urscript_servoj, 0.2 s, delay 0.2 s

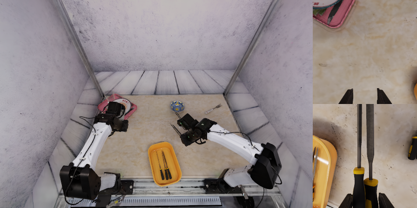R joints 43 82 65 -59 3 14, 224 -111 137, 22 13 -97, 48 -88 -1, 29. L joints -6 74 67 -59 0 1, 293 273 187, 40 -4 -92, -12 -99 0, 28. Camera -133 60 888, 66 1 -75, -1 -100 -1
servoj([0.7549, 1.4316, 1.1404, -1.0305, 0.0561, 0.2371]) # right
rq_move(168) # right
servoj([-0.1065, 1.2956, 1.1747, -1.0329, 0.0037, 0.0113]) # left
rq_move(170) # left

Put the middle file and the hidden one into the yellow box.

servoj([1.0356, 1.4460, 1.1479, -1.0694, 0.1444, 0.5683]) # right
rq_move(255) # right
rq_move(168) # left
